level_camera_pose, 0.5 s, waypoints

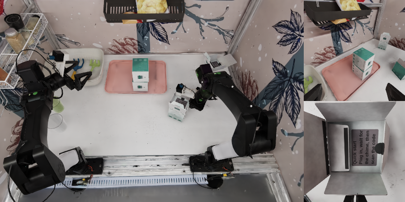R 201 740 430, -21 97 9, 45 2 89, 1. L -289 548 496, 66 18 73, 74 -2 -67, 88. Camera 867, 0 85 53, 100 -1 0
R550685357479597509545502589001 L428637374566518573574498433088

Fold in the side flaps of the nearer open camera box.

R540691363480597509545501589002 L428637374566518573574498433089
